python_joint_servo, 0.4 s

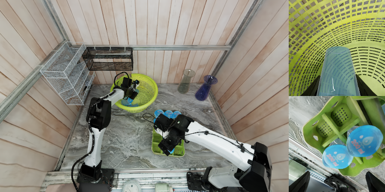R joints 54 87 71 -74 1 7, 154 -99 136, 0 -1 -100, 73 -68 0, 92. L joints -13 135 106 -22 5 22, 584 158 55, 59 -22 -77, -53 -83 -18, 54. Camera -51 28 799, 63 4 -77, 6 -100 0
right.servo_j([0.937, 1.520, 1.246, -1.299, 0.015, 0.114])
right.gripper.move(0.092)
left.servo_j([-0.223, 2.348, 1.845, -0.383, 0.082, 0.376])
left.gripper.move(0.054)

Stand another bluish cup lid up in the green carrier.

left.servo_j([-0.235, 2.224, 1.914, -0.548, 0.091, 0.286])
left.gripper.move(0.014)
